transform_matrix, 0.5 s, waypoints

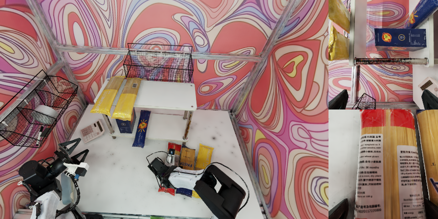R 278 -97 16, 62 -11 -78, -18 -98 0, 93. L 263 318 230, 86 -51 -1, -1 -1 -100, 93. Camera -61 -64 861, 68 2 -74, 5 -100 2
right matrix: 0.763 -0.181 0.621 0.278 -0.141 -0.983 -0.115 -0.097 0.631 0.000 -0.776 0.016; gripper: 0.093
left matrix: -0.508 -0.012 0.861 0.263 -0.862 -0.006 -0.508 0.318 0.011 -1.000 -0.008 0.230; gripper: 0.093

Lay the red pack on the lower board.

right matrix: 0.756 -0.170 0.632 0.283 -0.153 -0.985 -0.082 -0.083 0.637 -0.035 -0.770 0.018
left matrix: -0.507 -0.013 0.862 0.263 -0.862 -0.005 -0.507 0.318 0.011 -1.000 -0.009 0.229; gripper: 0.094
